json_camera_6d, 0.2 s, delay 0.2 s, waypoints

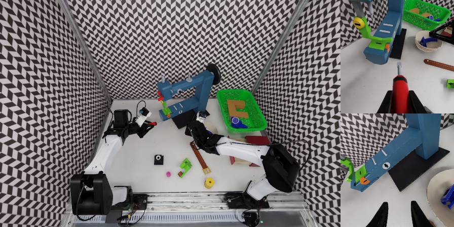R 121 66 855, -16 -36 92, 92 28 27, 36. L -108 63 810, 69 -10 71, 63 57 -53, 22. Camera 884, -2 -63 -78
{"right": {"position": [0.121, 0.066, 0.855], "rotation": [0.353, -0.889, -0.292, 0.923, 0.278, 0.267], "gripper": 0.036}, "left": {"position": [-0.108, 0.063, 0.810], "rotation": [0.348, -0.818, -0.458, 0.629, 0.566, -0.532], "gripper": 0.022}}

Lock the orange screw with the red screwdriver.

{"right": {"position": [0.179, 0.095, 0.864], "rotation": [0.596, -0.796, -0.108, 0.803, 0.589, 0.089], "gripper": 0.036}, "left": {"position": [-0.097, 0.106, 0.798], "rotation": [0.533, -0.838, -0.118, 0.690, 0.511, -0.513], "gripper": 0.000}}
